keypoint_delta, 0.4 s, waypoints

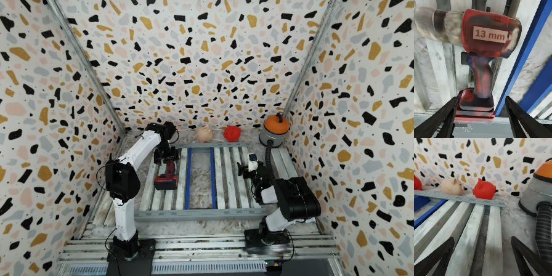R 219 787 520, -19 26 95, 98 -3 21, 94. L -212 743 492, 1 100 -1, 98 -1 18, 79. Camera 891, -1 74 67, 100 1 0

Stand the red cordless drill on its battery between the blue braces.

L499558499494500495504497492
